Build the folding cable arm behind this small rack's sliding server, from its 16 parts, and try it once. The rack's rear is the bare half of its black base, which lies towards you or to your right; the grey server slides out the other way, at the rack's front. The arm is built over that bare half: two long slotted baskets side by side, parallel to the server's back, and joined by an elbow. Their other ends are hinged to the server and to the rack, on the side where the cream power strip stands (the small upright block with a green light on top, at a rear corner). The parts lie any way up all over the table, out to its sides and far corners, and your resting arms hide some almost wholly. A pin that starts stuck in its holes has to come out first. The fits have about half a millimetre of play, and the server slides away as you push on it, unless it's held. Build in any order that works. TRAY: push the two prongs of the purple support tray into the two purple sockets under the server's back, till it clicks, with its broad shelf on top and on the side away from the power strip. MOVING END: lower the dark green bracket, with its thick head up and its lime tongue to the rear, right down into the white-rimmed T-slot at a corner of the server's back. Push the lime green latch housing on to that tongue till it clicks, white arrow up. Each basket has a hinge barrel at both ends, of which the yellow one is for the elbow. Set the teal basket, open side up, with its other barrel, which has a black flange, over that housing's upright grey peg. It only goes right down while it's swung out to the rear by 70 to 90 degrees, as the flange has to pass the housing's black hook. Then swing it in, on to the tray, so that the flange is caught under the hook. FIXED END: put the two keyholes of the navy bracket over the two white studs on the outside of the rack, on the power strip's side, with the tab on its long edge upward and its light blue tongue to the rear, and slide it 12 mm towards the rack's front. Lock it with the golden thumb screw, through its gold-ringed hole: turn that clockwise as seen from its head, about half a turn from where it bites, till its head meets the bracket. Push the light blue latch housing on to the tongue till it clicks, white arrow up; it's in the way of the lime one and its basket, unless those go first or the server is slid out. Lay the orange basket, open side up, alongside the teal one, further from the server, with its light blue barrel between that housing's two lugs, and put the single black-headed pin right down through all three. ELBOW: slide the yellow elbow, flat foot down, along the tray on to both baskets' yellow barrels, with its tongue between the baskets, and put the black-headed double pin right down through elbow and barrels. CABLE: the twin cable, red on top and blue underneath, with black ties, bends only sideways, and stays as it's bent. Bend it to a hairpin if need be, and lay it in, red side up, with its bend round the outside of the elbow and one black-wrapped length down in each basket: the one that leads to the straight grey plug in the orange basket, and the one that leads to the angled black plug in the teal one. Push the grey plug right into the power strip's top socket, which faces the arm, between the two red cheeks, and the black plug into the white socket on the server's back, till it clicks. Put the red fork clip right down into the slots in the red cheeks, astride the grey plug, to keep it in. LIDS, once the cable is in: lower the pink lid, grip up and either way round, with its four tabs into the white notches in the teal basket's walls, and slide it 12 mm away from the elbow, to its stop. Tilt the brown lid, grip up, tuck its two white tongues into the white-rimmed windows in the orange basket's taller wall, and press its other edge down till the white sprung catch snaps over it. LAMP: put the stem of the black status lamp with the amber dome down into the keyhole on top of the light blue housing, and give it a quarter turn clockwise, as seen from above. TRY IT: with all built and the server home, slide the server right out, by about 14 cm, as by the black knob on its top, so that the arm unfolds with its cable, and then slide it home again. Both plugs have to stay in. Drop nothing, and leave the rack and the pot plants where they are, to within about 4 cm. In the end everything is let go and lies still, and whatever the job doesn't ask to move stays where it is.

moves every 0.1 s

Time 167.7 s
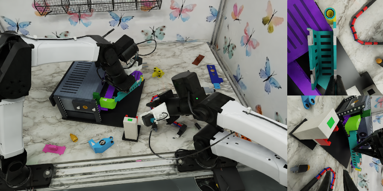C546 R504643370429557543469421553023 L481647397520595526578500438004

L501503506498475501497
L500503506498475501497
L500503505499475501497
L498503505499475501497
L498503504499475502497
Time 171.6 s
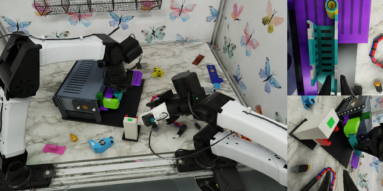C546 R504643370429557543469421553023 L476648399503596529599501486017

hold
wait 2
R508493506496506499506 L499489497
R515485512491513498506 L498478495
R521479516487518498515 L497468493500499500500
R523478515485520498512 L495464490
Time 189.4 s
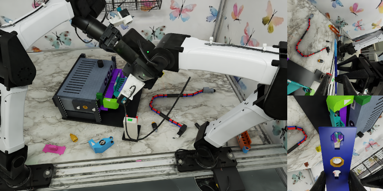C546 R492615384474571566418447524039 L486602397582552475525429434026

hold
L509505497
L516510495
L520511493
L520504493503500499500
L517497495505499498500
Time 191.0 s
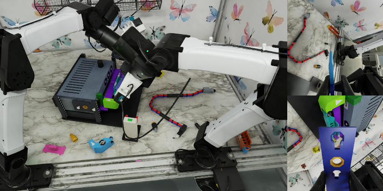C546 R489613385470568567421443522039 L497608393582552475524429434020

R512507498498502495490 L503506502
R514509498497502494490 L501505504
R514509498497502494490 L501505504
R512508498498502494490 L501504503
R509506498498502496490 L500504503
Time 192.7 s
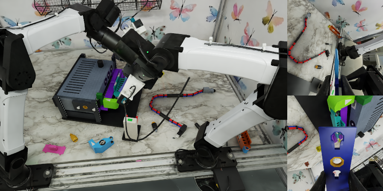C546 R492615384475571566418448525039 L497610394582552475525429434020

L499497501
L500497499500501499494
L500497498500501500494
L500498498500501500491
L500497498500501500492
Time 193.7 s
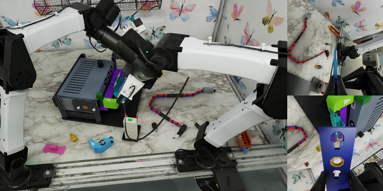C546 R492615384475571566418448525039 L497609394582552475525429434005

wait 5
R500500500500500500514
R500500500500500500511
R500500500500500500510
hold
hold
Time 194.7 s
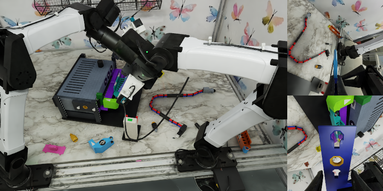C546 R492615384475571566418448525050 L497610394582552475525429434005

hold
hold
L501498500
L500498500
L500498500
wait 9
R503492492 L501498499
R506484485 L502498499
R509478479 L502498499
R513477476 L501498500
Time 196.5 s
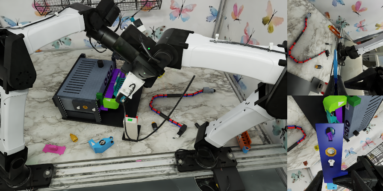C546 R492609380472569567419445523050 L497610394582552475525428435005

R506496476497505505500 L496508491505502505500
R497514477495509511500 L492518481510504510500
R490528478493512516500 L487525472514507514500
R486533479491513519500 L484525467517509516500
R484530479490514523500 L480523470519510516500
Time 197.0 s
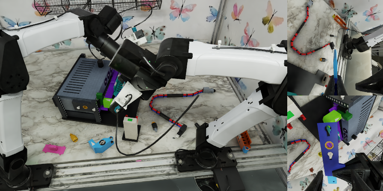C546 R489613370466568565430436531050 L494617386573564476529439426005

R483526479490514526500 L476525472519511517500
R483525478489514527500 L472526474519512518500
R482525478488514527500 L470527475518513518500
R480526478486514527500 L468527475517514519500
R479527479486513527500 L467525476516515519500
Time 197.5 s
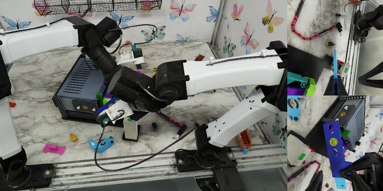C546 R483623361455565561456424548050 L485626375555582482527462412005

R477528479485513527500 L465524478516516519500
R475529480485513526500 L463523478515516519500
R471530480484513526500 L460522479514517519500
R469530481484512526500 L460520480514517519500
R471530481483512526500 L464520485513518519500
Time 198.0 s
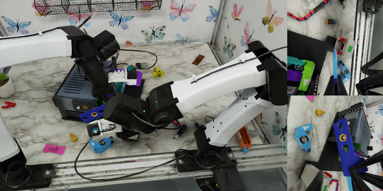C546 R474636353445562556483426565050 L473633367534593488515483403005

R473528481483511526500 L468520489512518518500
R480518486487509521500 L477516494509513514500
R484516487487508519500 L482517498508512514500
R486514489487507518500 L487515500507512513500
R489517488488506516500 L490515501507512513500
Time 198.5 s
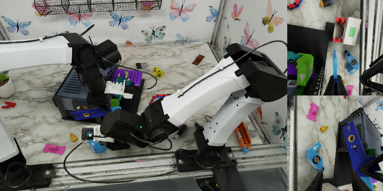C546 R467643347436557552505435576050 L468638366520598496501496400005

R493516491490505512500 L491515500504510511500
R494513490491504511500 L492517501503508512500
R496511492491503510500 L492518501502508511500
R498513491492503508500 L493518501502508511500
R499514492492503507500 L494516501502507510500
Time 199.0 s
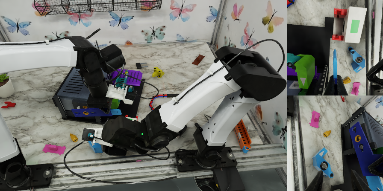C546 R465646345432554550516444581050 L467641366513599500492501400005

R498514491492502506500 L495515501502507510500
R499515492493502506500 L496515501502507510500
R500514493493502505500 L496515501501506509500
R501512494495501504500 L496512501501505508500
R502509496496500503500 L496508500500503506500
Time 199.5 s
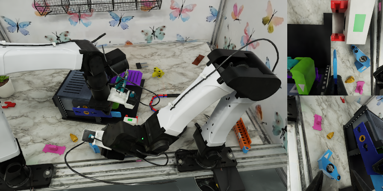C546 R464649343430552549521450584050 L467644367507600503487503401005

R502508497 L496507499500503505500
R503508497 L497507499499502505500
R503508497 L497507498499502505500
R503509497 L497506498499502505500
R503508497 L497502498499501503500
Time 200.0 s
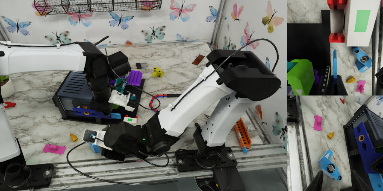C546 R464650343429552548522451584050 L467646367504600502485503401005

R502506498 L498499499
R501503498 L499498500
L500498501
hold
hold
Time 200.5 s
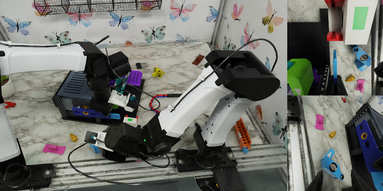C546 R464651342429552547521452585050 L466646367503600502484502401005

hold
hold
L501500504499500501500
L502501507498500502500
L502501507
L499503506
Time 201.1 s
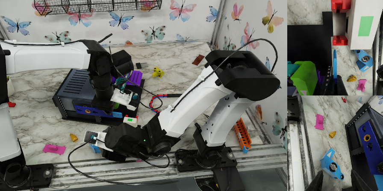C546 R464651342429552547521452585050 L468645368502600501483502401005

L496502506
L497501507
L499501508
L500502508
L501501509
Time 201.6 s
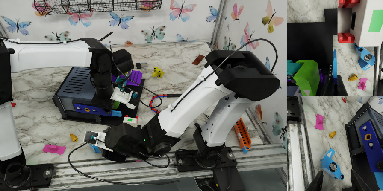C546 R464651342429552547521452585050 L467646370500600500484500401005

L501501507
L500501505
L500501502
L500501502
L500501502
L500501502
L500501502
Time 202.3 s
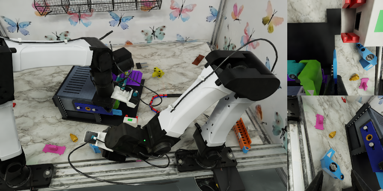C546 R464651342429552547521452585050 L467646371501600500484500401005

L500501502
hold
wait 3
L499499502
L497498502502500500500
L494498502
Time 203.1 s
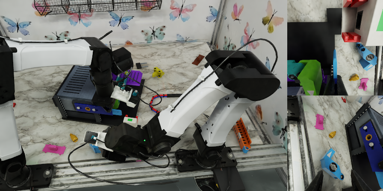C546 R464651342429552547521452585050 L467646372501600499484499401005

L491498502
L489499502502500501500
L487499502502500502500
L486498502502500502500
L484498502502500503500
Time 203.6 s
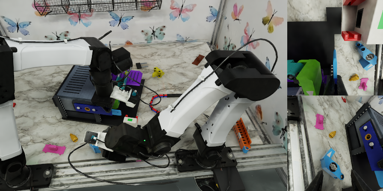C546 R464651342429553547521452585050 L467646372501600498484498401005

L484498502502500503500
L484498502503500503500
L484499502503500503500
L484499502503500504500
L484499502502500504500
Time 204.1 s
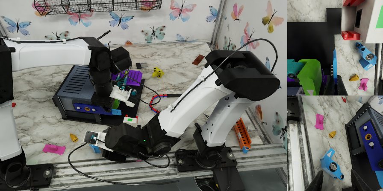C546 R464651342429553547521452585050 L467646372502600498484499401005

L484499502502500504500
L485500502502500504500
L486500502502500504500
L493500501501500503500
L495500501501500503500
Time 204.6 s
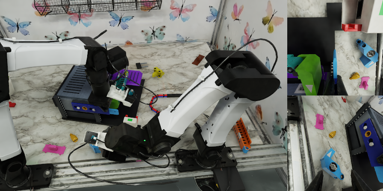C546 R464651342429553547521452585050 L464646372502600499484500401005

L496500501501500503500
L495500501501500503500
L496500501501500503500
L496500501501500503500
L496500501501500503500
L496500501501500503500
L496500501
L496500501501500503500
L496500501
L498500501501500502500
L500499500500500500500
L499499500500500500515
L499499500500500500515
L502499499499499499511
L513499493497500494500
L519500490495500492500
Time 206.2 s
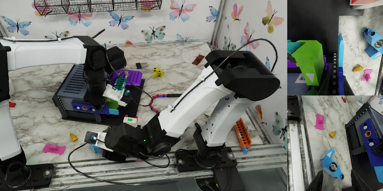C546 R464651342429553547521452585050 L458645375493600504484503401019

L520500490495500491500
L519500491495500491500
L517500492496500492500
L513499493496500494500
L508499495497500496500
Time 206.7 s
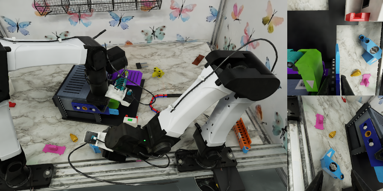C546 R464651342429552547521452585050 L462646373499600501484501401019

L504499497
L502499499
hold
hold
hold
R500500485500495500500 L501492501
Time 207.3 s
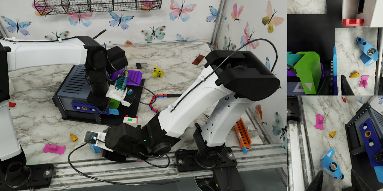C546 R464651342429552547521452585050 L463645372501600499485499401019

R500500470500490500500 L501484500
R501500458500486500500 L501478500
R501499471500491500500 L498485498
R501497472500491500500 L496485496
R501497469499490501500 L495484495
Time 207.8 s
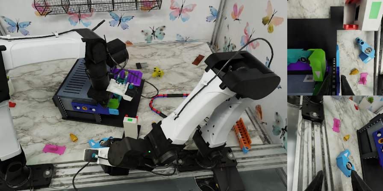C546 R465652328423553536506451587050 L465639373502600501484501401019

R501496459499487501500 L497478495499500501500
R500496470499491501500 L496484496
R498496485499496501500 L498486498499492502500
R497496497 L502483501500484503500
R496495499 L506479505501478503508
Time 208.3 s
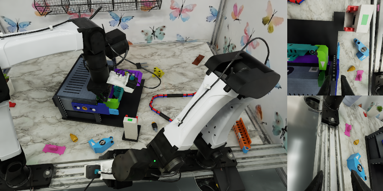C546 R466652319420554528497450587050 L467630374505600503492503400021

R496495500 L507482506501475504508
R496495500 L501491504499473507507
R495494500 L498495502499471508500
R496495499 L495498500500471507500
R497496499 L493500499501471507500
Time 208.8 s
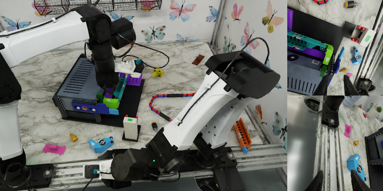C546 R465651319420553528497451587050 L471623375503600505523505403029

R499499499 L490504498501471507500
R500500500 L491506498502470506500
L489511497503470506500
L487514495503470506500
L484517493503470505500
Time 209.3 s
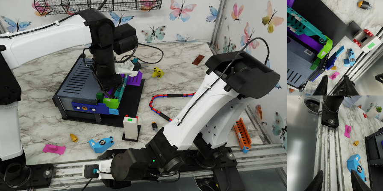C546 R465651319420553528498451587050 L468626372495600505554507416029

L483514494506471503500
L483510495508471501500
L484508495509471501500
L485509496509471501505
L485512496509471501505
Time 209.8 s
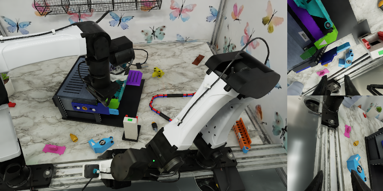C546 R465651319420553528498451587050 L463631367491599508579512440032

L483513496509471501500
L482513496509471501500
L482512496510471500500
L481513496510471500500
L480513496511471500500
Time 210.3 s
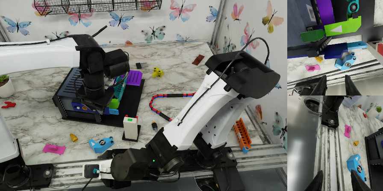C546 R465651319420553528498451587050 L457636362487599510594515470033

L480514497511471501500
L480514497511471501500
L479515497511471500500
L477515496511471500500
L476514496512471500500
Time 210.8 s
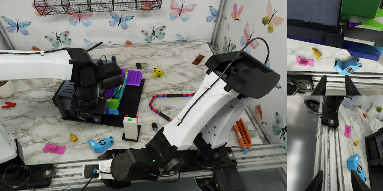C546 R465651319420553528498451587050 L451643358484598514599515505033

L477514497512472500505
L476515497512472500505
L475516497512472500500
L474516496513472499500
L475515497513474499500
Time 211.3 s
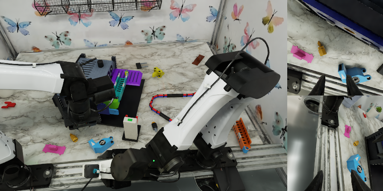C546 R465651319420553528498451587050 L444649353482597518592511538037

L477513498512476499500
L480511501511480500500
L484507503508486501500
L485506503507489502500
L485505502507490502500
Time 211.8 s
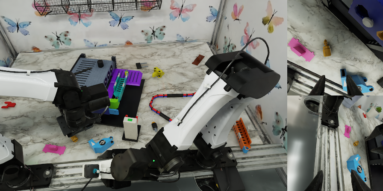C546 R465651319420553528498451587050 L441652352481596521582504556037

L482507501507490503500
L482507500506491503500
L482506500506491504500
L482506501506492504500
L484504501506494504500
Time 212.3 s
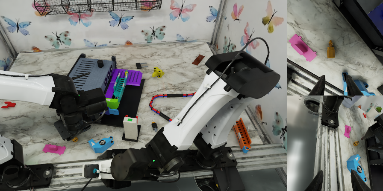C546 R465651319420553528498451587050 L438654351480595522576501565037

L486503502505496504500
L488501503504498504500
L488501503504499505500
L487501503503500505500
L487501503503500505500
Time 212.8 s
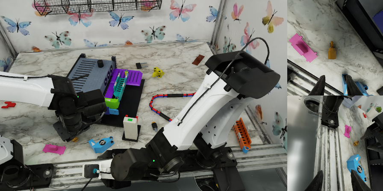C546 R465651319420553528498451587050 L437655351480595524574499567037

L489501502502500505500
L492500502502500504500
L494500501
L495501499
L497501499
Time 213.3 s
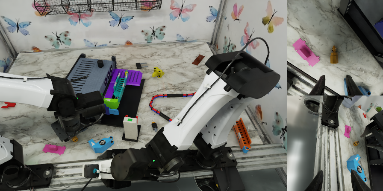C546 R465651319420553528498451587050 L435655351476594526574500567037

hold
hold
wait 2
L498511502
L496520505
L497519505
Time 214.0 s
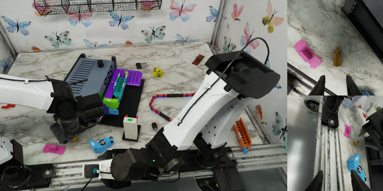C546 R465651319420553528498451587050 L433658351475593525574502567037

L499519508
L502518510
L501518509
L502517509
L504514508
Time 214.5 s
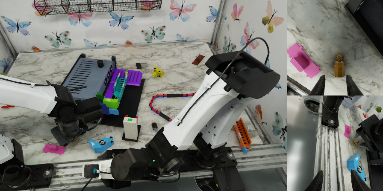C546 R465651319420553528498451587050 L431664352475593525573502568037

L503512508
L503510507
L502510507
L501510507
L500511507
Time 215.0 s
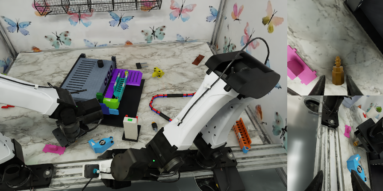C546 R465651319420553528498451587050 L431667354476594525574501568037

L501509506
L502506505
L502504504
L501503504
L501503503
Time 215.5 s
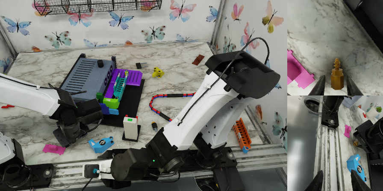C546 R465651319420553528498451587050 L431669354476594526574500567037

L501502503
L501502503
L500501502
hold
hold
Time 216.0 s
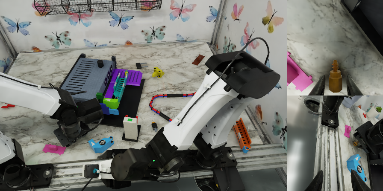C546 R465651319420553528498451587050 L432669355476594526574500567037

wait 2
L499500501
L498500502500499500500
L498500501
hold
L500500500500500499463
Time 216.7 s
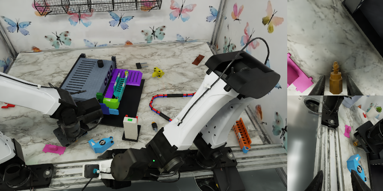C546 R465651319420553528498451587050 L431669355476594526574501567028

L500500500500500499463
L501500500500500499483
L501499500500500499482
L501499500500500499482
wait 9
L501487497
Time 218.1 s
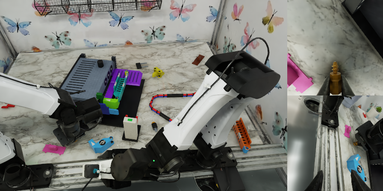C546 R465651319420553528498451587050 L431669355477594526574500567019

L501474495499501500490
L504465499500509499490
L509461503500515498490
L509469504500521499490
L509476504500525500490
